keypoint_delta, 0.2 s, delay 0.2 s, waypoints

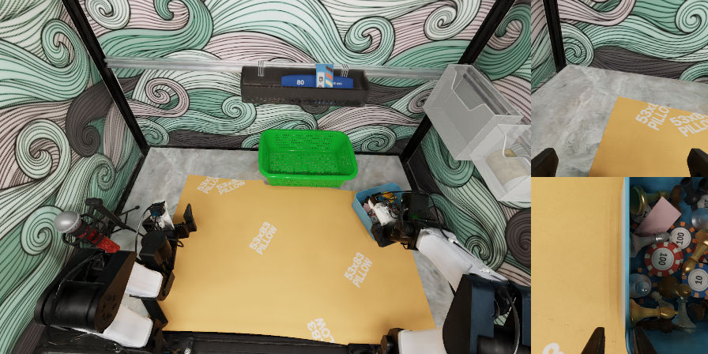R 366 742 385, -8 87 48, 94 -9 32, 22. L -283 694 427, -10 11 99, 99 -8 11, 94. Camera 814, 1 78 63, 100 -1 0

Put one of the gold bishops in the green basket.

R535440504502498509518502495 L500500500
